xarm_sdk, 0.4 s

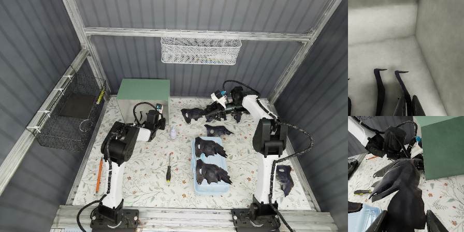R 453 -127 190, -1 95 -31, 97 -6 -22, 46. L 537 130 37, 82 -22 -52, -26 -97 0, 7. Camera -114 58 877, 62 -1 -78, -1 -100 1
right.set_servo_cartesian([453.2, -126.8, 190.1, -144.2, -67.5, 52.8])
right.set_gripper_position(435)
left.set_servo_cartesian([536.7, 129.6, 37.1, 179.9, -58.4, -14.8])
left.set_gripper_position(64)

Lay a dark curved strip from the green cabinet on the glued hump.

right.set_servo_cartesian([453.1, -126.8, 190.0, -144.2, -67.5, 52.8])
right.set_gripper_position(390)
left.set_servo_cartesian([499.3, 137.4, 42.9, 182.0, -54.9, -19.3])
left.set_gripper_position(30)
